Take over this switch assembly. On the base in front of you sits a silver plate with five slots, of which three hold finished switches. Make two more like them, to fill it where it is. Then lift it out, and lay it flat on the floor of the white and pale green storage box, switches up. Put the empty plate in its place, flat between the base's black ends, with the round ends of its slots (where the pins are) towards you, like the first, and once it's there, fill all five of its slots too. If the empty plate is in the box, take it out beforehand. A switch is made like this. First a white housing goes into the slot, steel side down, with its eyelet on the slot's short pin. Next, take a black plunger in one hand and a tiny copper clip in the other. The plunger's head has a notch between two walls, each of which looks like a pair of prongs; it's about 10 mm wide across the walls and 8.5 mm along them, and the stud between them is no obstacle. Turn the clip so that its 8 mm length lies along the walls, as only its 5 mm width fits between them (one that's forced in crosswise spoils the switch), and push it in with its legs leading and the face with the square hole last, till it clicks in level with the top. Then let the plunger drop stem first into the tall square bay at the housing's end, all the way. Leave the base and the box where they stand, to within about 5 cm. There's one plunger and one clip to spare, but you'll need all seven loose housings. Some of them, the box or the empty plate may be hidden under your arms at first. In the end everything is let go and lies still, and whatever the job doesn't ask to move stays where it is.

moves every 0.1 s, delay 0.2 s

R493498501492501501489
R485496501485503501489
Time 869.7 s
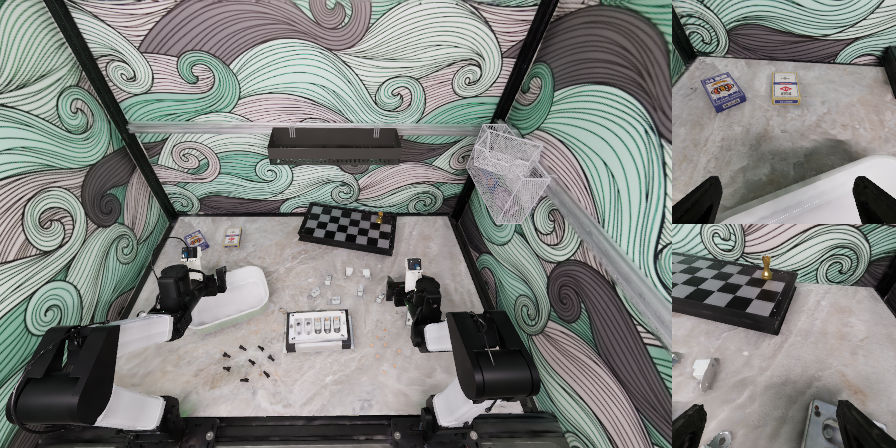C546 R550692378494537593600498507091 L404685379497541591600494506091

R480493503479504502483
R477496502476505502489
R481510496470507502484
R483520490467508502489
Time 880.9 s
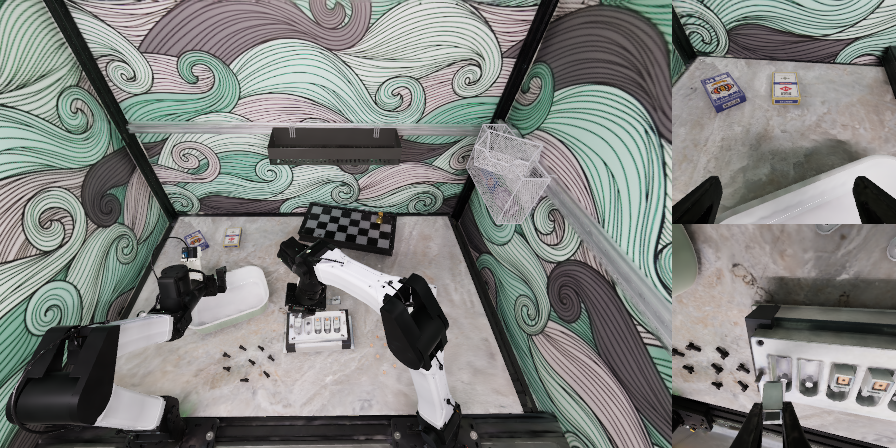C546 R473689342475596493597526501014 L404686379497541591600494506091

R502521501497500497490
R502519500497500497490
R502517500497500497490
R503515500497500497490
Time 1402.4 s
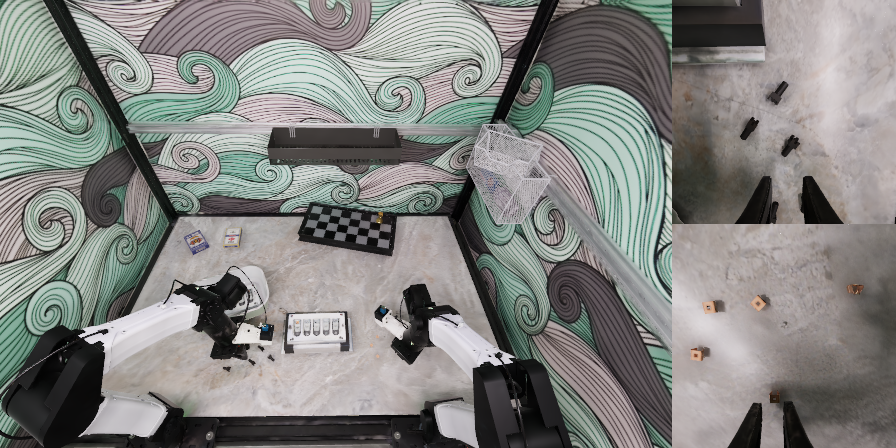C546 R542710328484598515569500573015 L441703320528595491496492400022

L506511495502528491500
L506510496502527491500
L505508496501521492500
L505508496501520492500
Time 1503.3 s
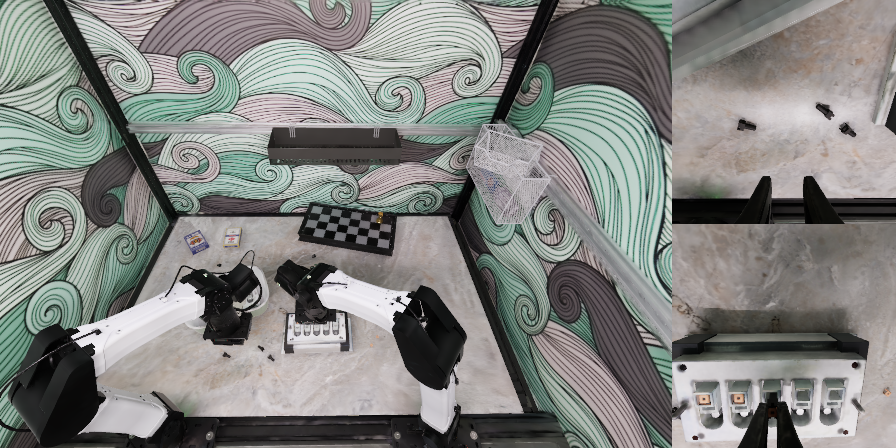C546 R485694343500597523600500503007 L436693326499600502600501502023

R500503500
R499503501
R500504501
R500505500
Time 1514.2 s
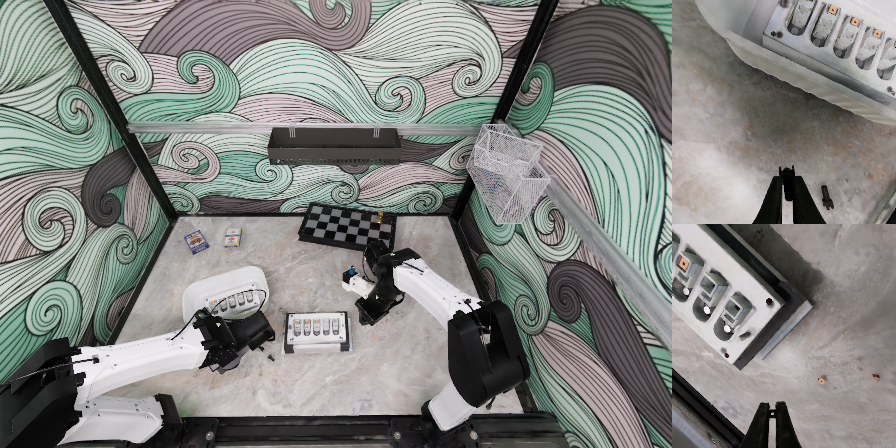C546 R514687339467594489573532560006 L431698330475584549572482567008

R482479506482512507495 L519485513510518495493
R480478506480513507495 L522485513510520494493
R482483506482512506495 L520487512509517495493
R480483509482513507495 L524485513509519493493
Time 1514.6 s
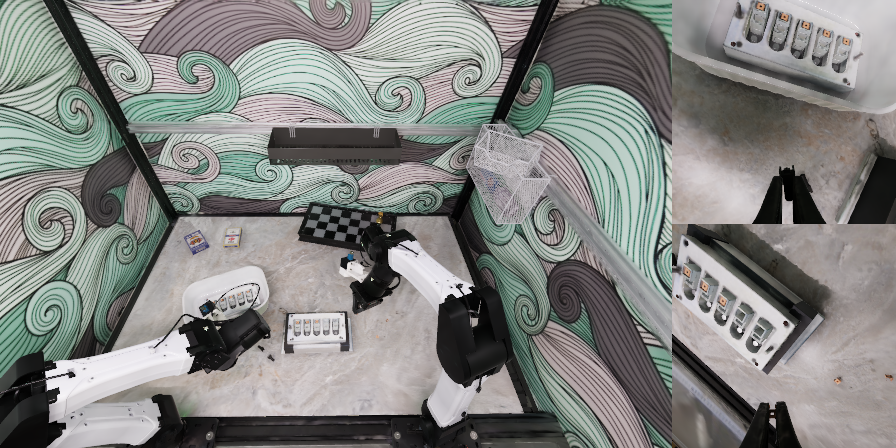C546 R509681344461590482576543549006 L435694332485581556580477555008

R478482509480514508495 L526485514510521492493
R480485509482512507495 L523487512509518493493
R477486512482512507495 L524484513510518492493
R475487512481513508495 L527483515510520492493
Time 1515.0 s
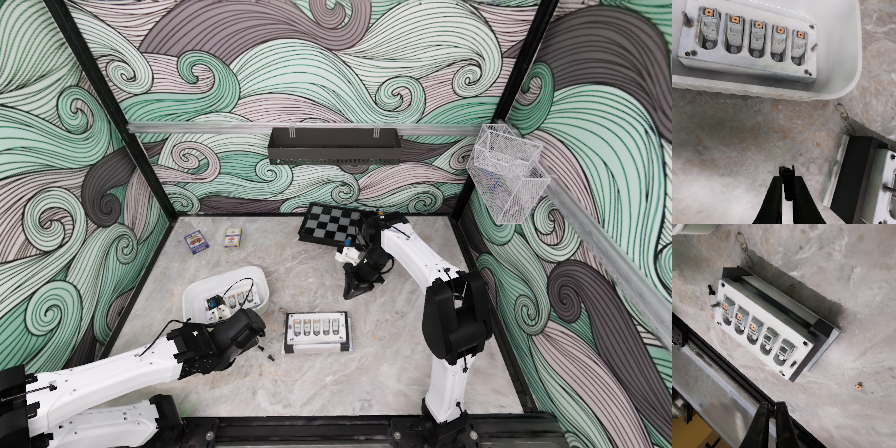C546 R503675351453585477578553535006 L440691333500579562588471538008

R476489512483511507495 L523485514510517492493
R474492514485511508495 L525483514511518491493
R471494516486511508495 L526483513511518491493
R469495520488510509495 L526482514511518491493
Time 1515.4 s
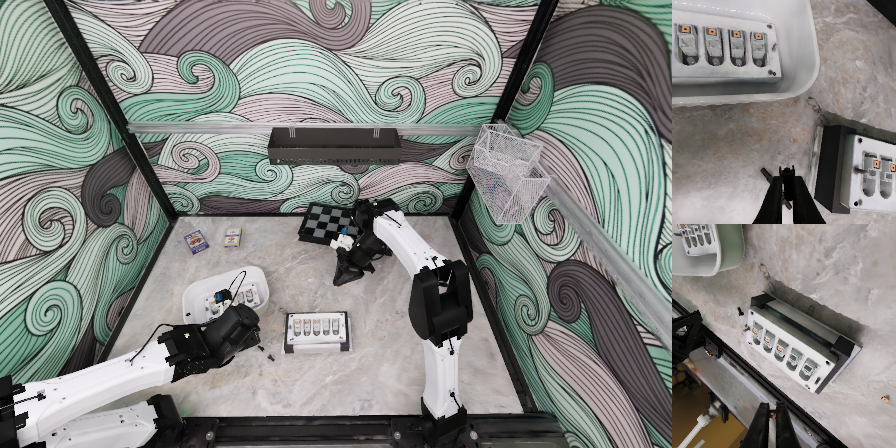C546 R495671358444578473577562519006 L446688336515575564592466519008

R469504509484511506495 L529479515513521490493
R469512496479512504495 L532477516514524489493
R475512489482509502495 L535475517516526488493
R482509491487505502495 L537473518517528488493
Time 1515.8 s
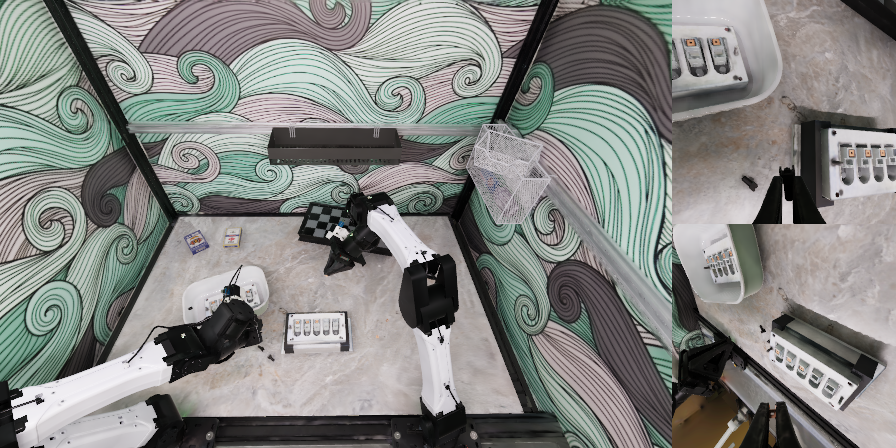C546 R488671363437572472575566503006 L451686338530571563592461501008

R490507495491503501495 L538473517518528488493
R493507497493502501495 L537475516518528488493
R494507497495501501495 L537475515518529488493
R494506497495500501495 L536474515518529488493
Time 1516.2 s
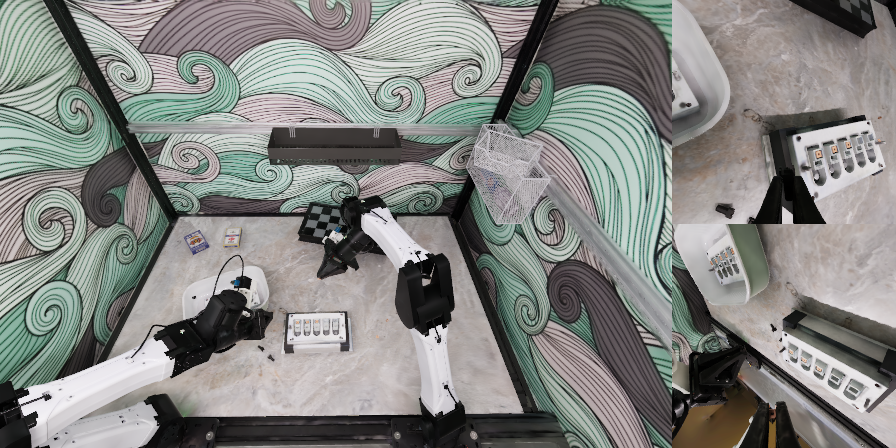C546 R486671362436571470575567497006 L458684341547565560587456479008

R495506497496500501495 L536473515519529488493
R496505496 L536471515520529487493
R497501496 L536467517520528486493
R499500498 L536463518521528485493
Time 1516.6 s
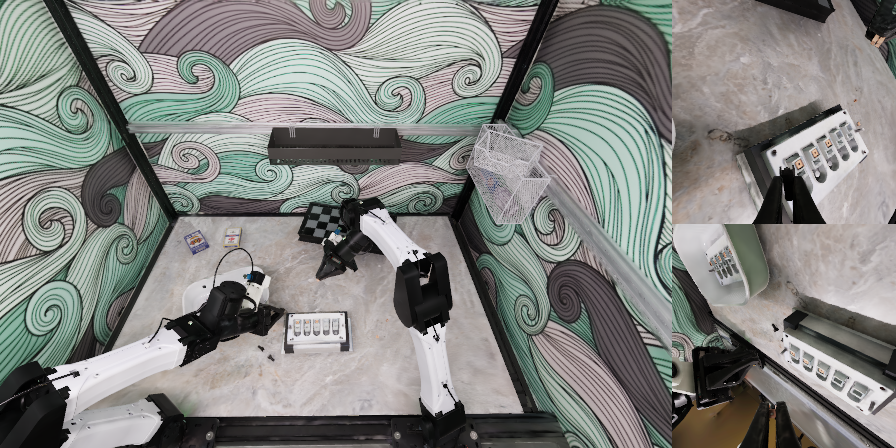C546 R485673361435569468574567494006 L465685344564559549577453457008

L536463518521528484493
L534465517521528485493
L533468515520528485493
L530469514519527486493
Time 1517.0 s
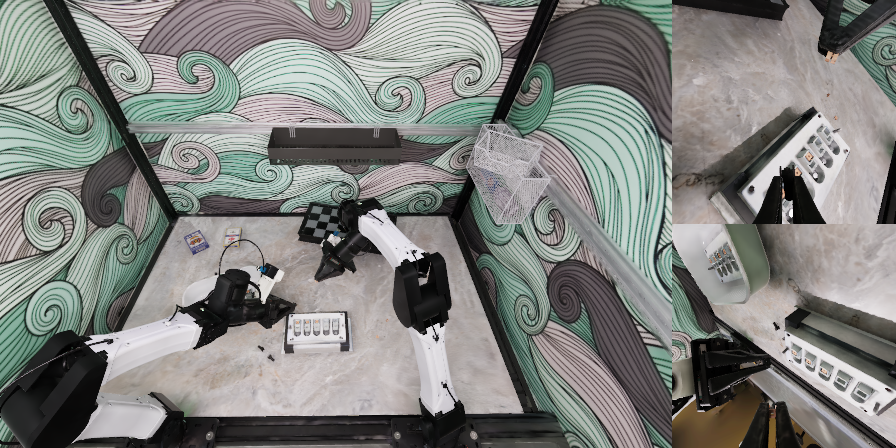C546 R484673361435568467574567494006 L473683348579550536560451437008

L523471510517521487493
L517473510516516489493
L513475510515512491493
L511477513515509492493
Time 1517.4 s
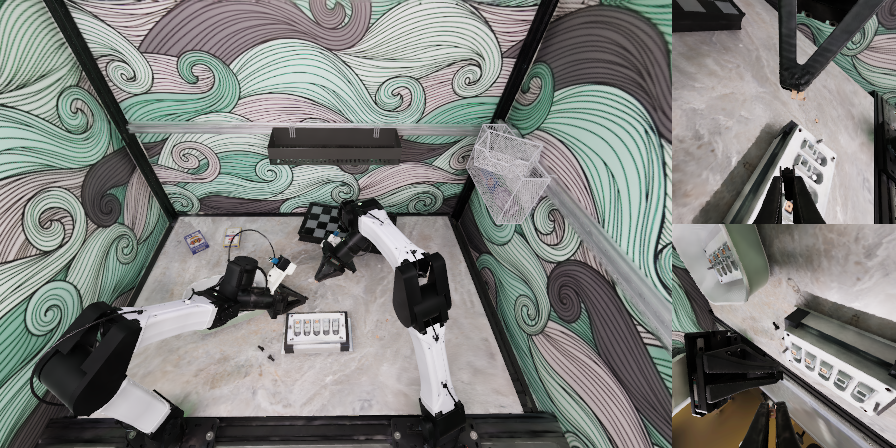C546 R485673361435568467574567493006 L480681350588542522543452424008

L510479514514507493493
L509481514513507493493
L509481515513506493493
L508482514513506493493
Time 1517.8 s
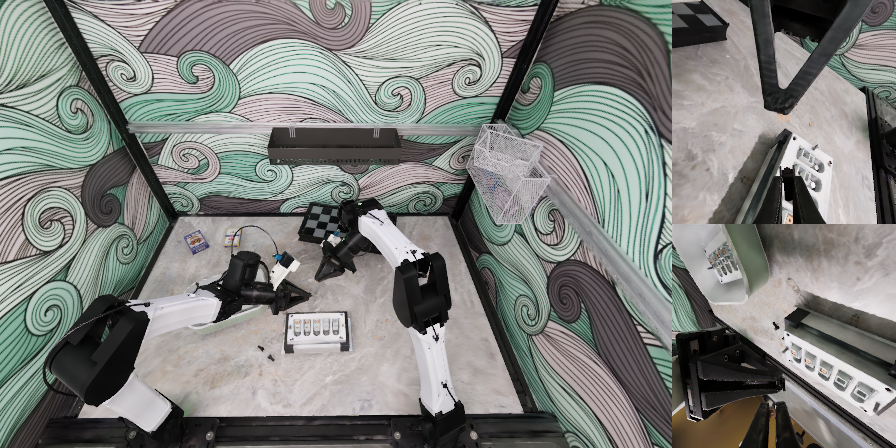C546 R485673361435568467574567493006 L482679352590540519537455419008

L506483511512505494493
L505483509511504494493
L504482508510503494493
L503484508509502494493
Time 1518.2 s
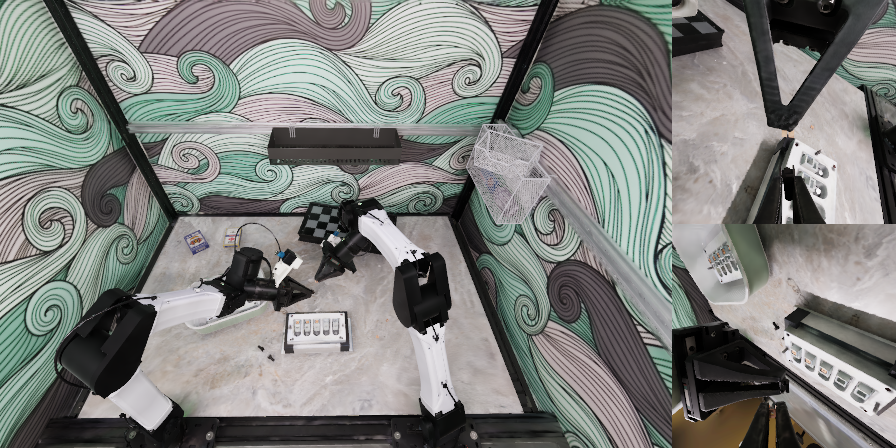C546 R485673361435568467574567493005 L483679354591538517533457416008

L503484508509502494493
L503484508509502494493
L503485507508501495493
L504488506507501496493
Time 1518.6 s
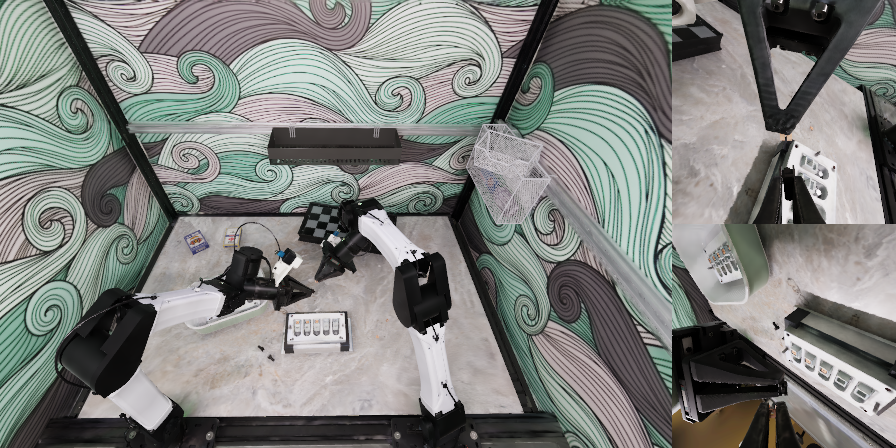C546 R485673361435568467574567493005 L483678355592537517532458415008

L503492504505501497493
L501495503503500498493
L500498501
hold
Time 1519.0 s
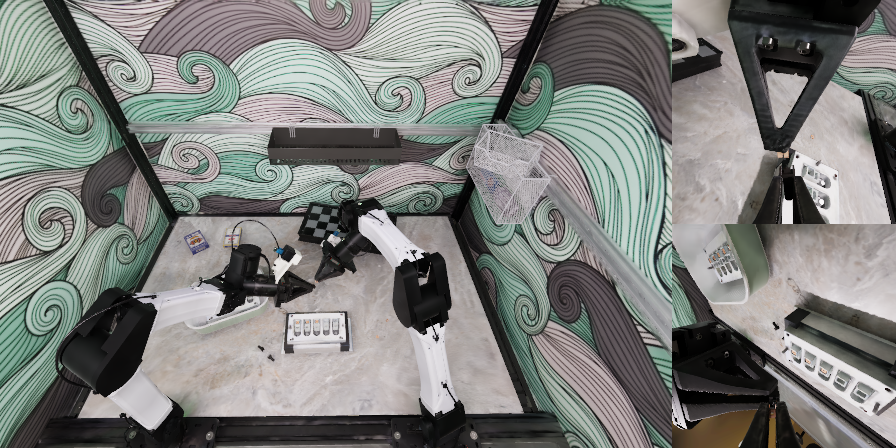C546 R485673361435568467574567494005 L484674356593532518530463412008

hold
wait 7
R499500498
R498500497
R498501497
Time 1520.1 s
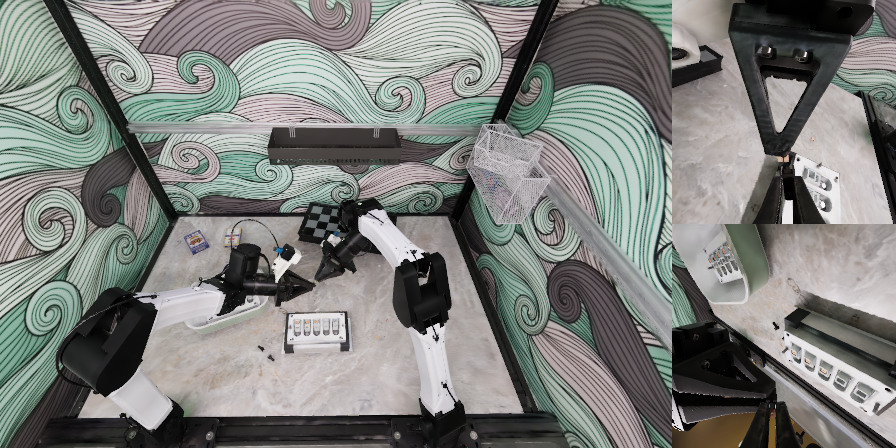C546 R485673361435568467574567494005 L484674356593532518530463412008

R497500497
R496500497
R496500496
R496500496
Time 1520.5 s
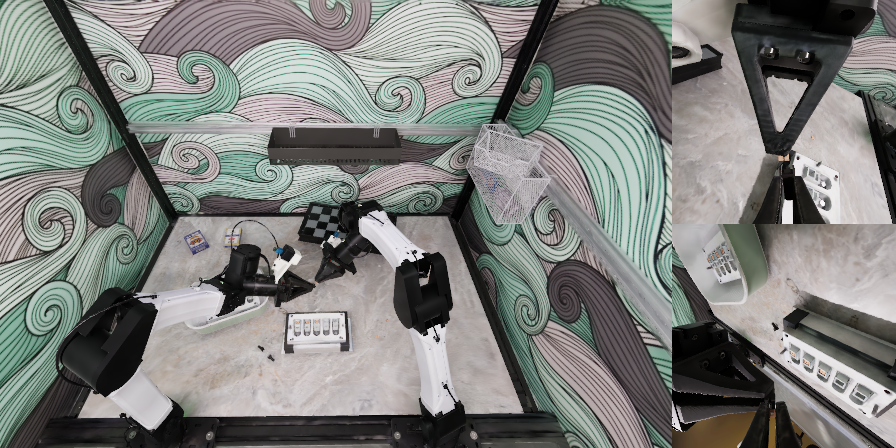C546 R485674360435568468574567494005 L484675356593532518530462412008

R496500496
R497499497
R497499497
R497499497
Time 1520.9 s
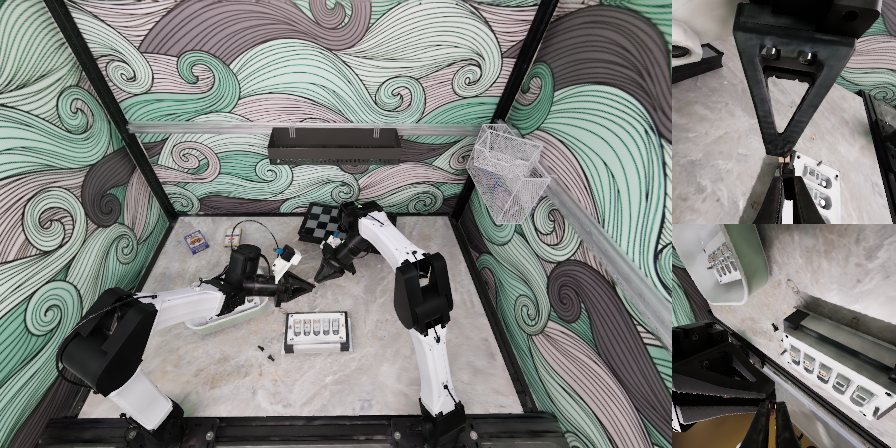C546 R484674360435568468574568495005 L484675356593533518530462413008

R497499497
R498499497
R499499498
hold
hold
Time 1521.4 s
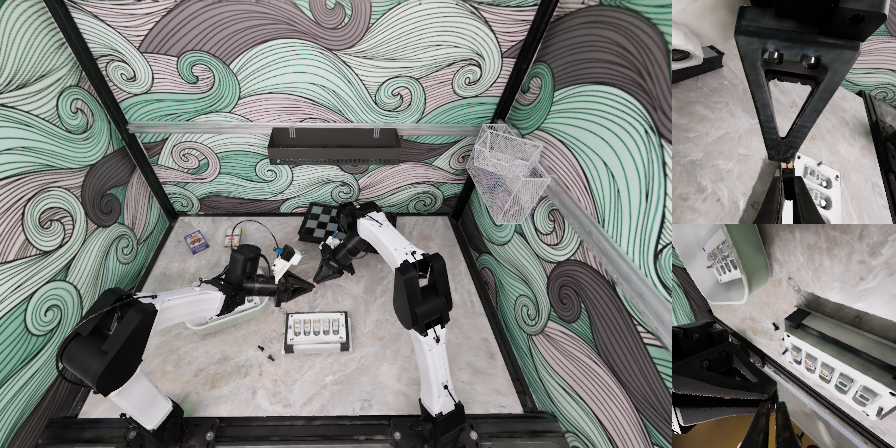C546 R484674360435568467574567494005 L484675356593533518531462413008

R500500499
R499501499
hold
hold
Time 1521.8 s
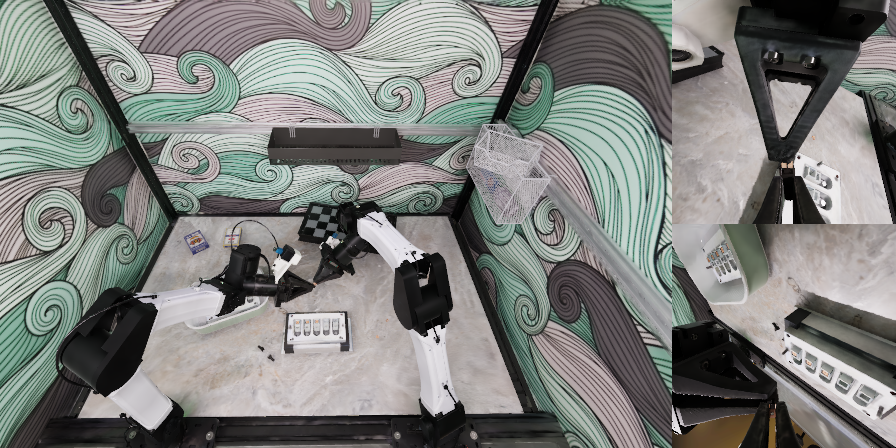C546 R484674360435569467574567494005 L484675356593533518531462413008

hold
hold
hold
R499501500
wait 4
R499502499
R498504498
R498504498
R498503498
hold
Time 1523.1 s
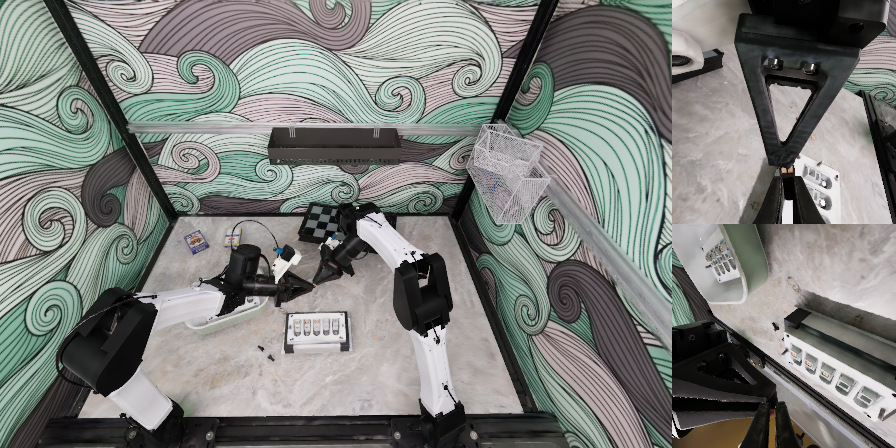C546 R483675359435569467574567494005 L484675356593533518530462413008

R499502499
R499503498
R498505497
R497506496
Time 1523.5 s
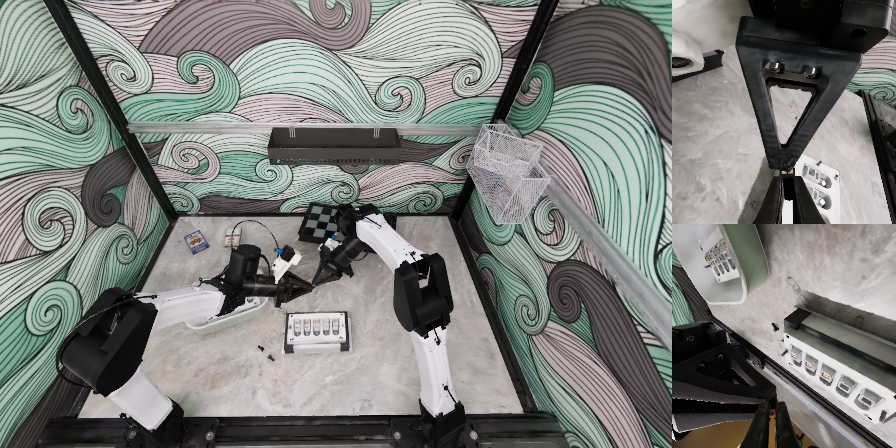C546 R483675359435569468574567494005 L484675356593533518531462413008

R496507494 L501498501
R497506495 L501498501
R497506495 L501497502
R497505496 L501496502
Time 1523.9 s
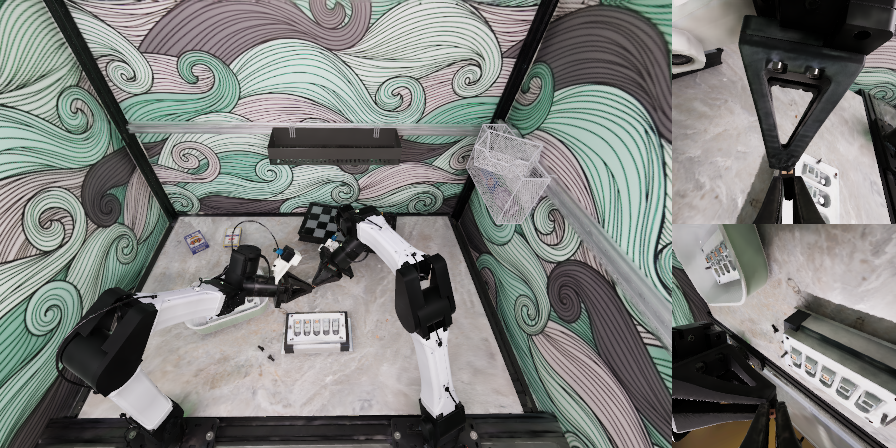C546 R483676358434569469573568494005 L483676356593534518531461413008

R497505496 L501496502
R497505496 L501497502
R497505496 L501497502
R497505496 L501497502
R497505496 L501497502
R498505496 L501496502
R498504496 L501496502
R498504497 L501496503
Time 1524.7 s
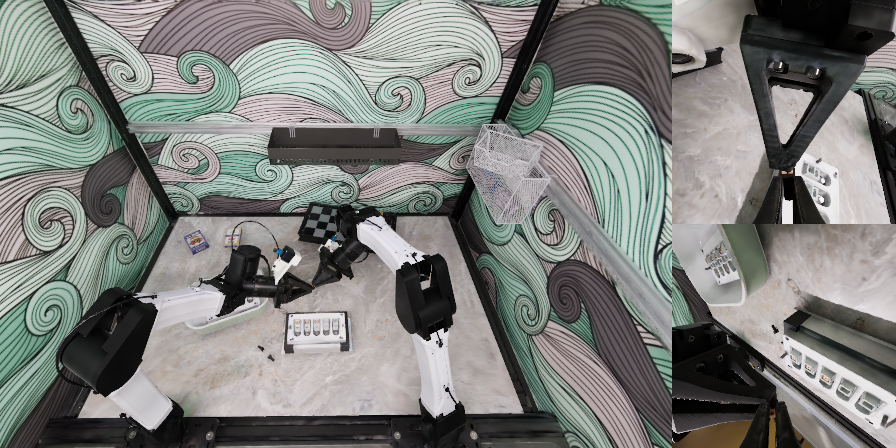C546 R483676358434569469574568494005 L483676356592534518531461413008

R498503497 L501496503
R498503497 L501496503
R498503497 L502496502
R498503497 L502496502
R498503497 L501496502
R498503497 L501496503
R498503497 L501496503
R498503497 L501496502
R501500497497499499495 L501496502
R504497497496499498495 L501496502
R505494502497499499495 L501496502
R505494506498499500495 L501498501
R504497504497499501495 L500502500
R503500502497500501495 L499505499497500503493
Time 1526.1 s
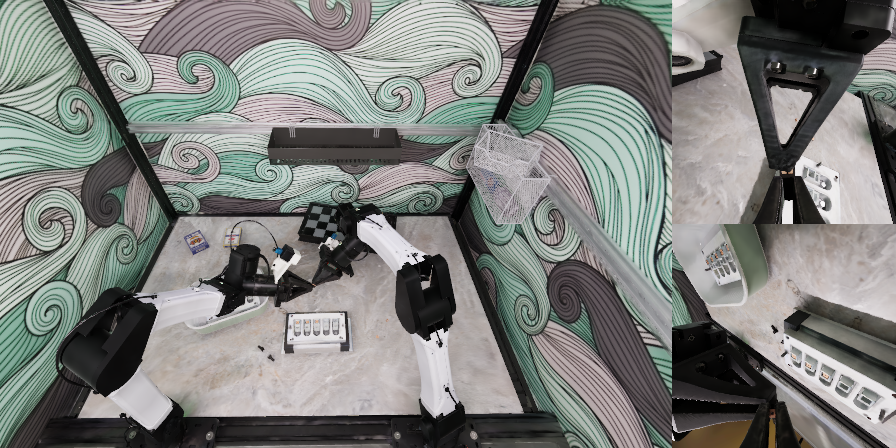C546 R483673359436570470575566496005 L484674357593530519529464412008

R503502501497500501495 L499506499496500503493
R503502501497500501500 L499506499497500503493
R503502501497500501500 L499506499498500502493
R503502501497500501500 L499506499
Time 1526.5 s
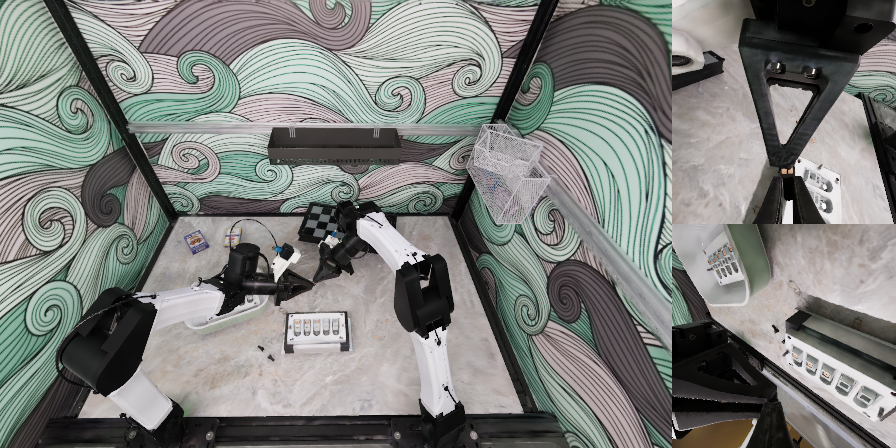C546 R483673360436570470575566496000 L484674357593531518530463412008

R503502501497500501500 L499505499
R503501501 L499505499
R503500502 L499504499
R503500502 L499503500
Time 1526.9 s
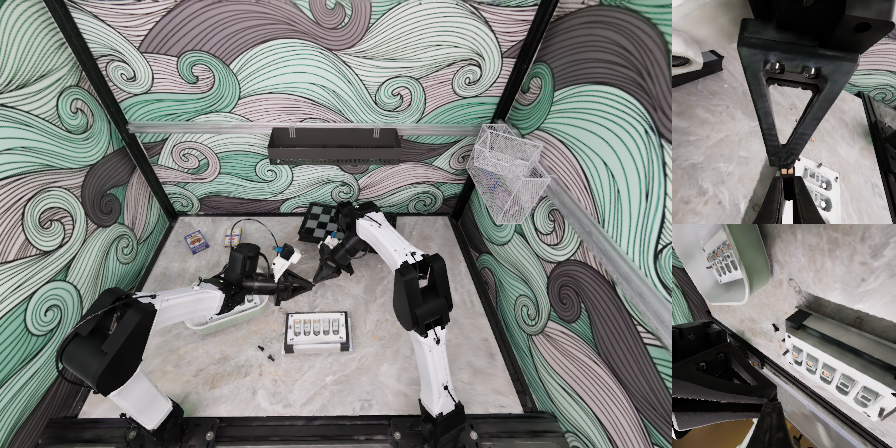C546 R483674359435569467574567495000 L483674357593532518530463412008

R503500502 L499503500
R503500502 L499503499
R503501501 L499504499
R503501501 L499504499
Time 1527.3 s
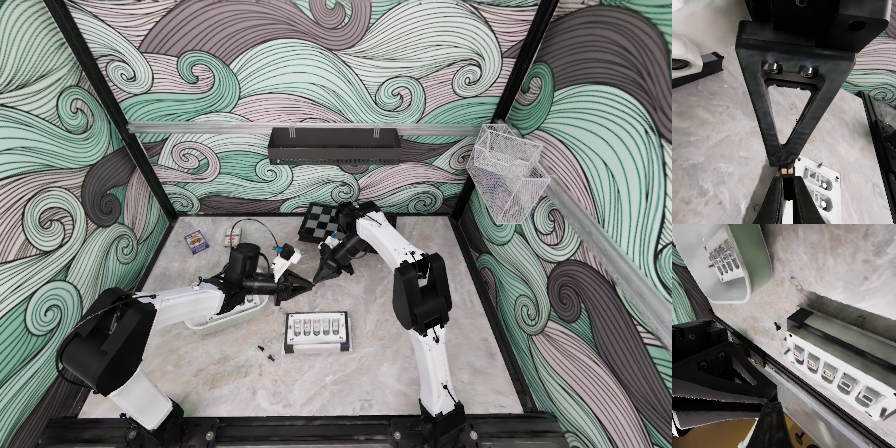C546 R483674359435568467574567494000 L484674357593532518530463412008

R502501502 L499504499
R502501501 L499503499
R502501501 L499503499
R502501501 L499503499
L499503499
R502500501 L499503499
R502499501 L499503499
R502499501501500499517 L499503498
R501499501500500499517 L500503498
R501499501501500499513 L500503498
R499497503 L499504498
R498497503 L499504498
R498498503 L499503498
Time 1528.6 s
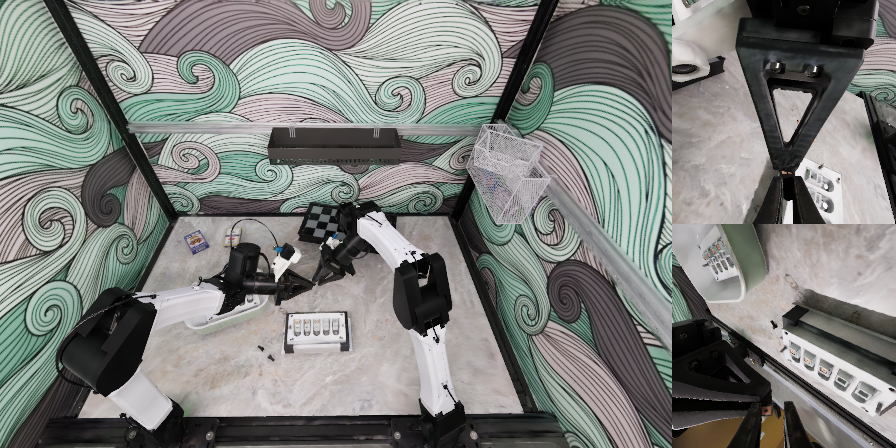C546 R484674359436569467575566494016 L484674357593532519530464412008

R498498503 L500504497
R499498503 L499504497
R499498503 L499503497
R499498503 L499503498
R499498503 L499503497
R499498503 L500503497
R499498502 L500503497
L499503498
L499503498
L499503498
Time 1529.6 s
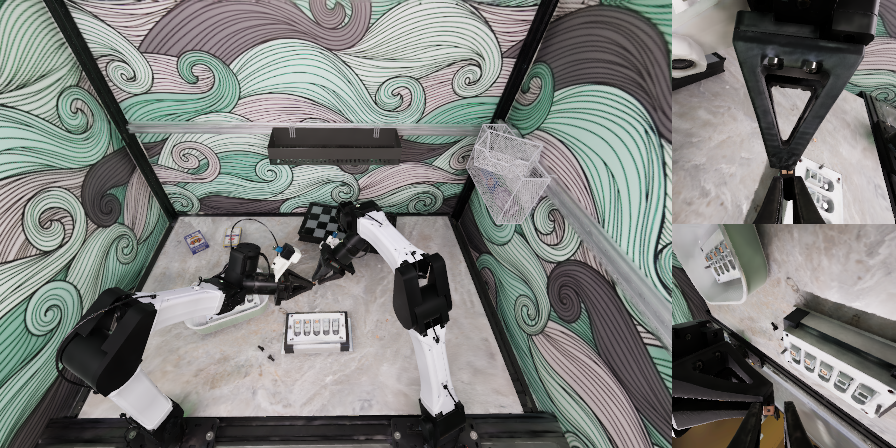C546 R484674360436569467575566495016 L484674357593532519530464412008

L500502498
L500502498
hold
hold
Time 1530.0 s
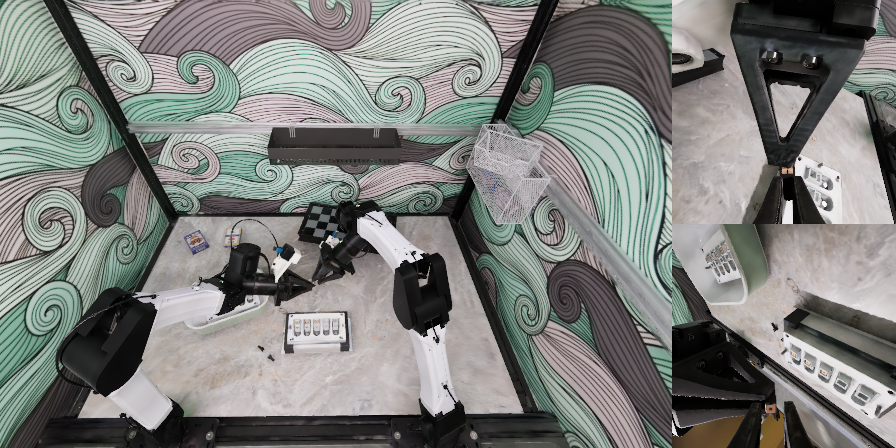C546 R484674360436569468575566495016 L484674357593532518530463412008

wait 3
R499499497
R499498495
R498499495
R498499495
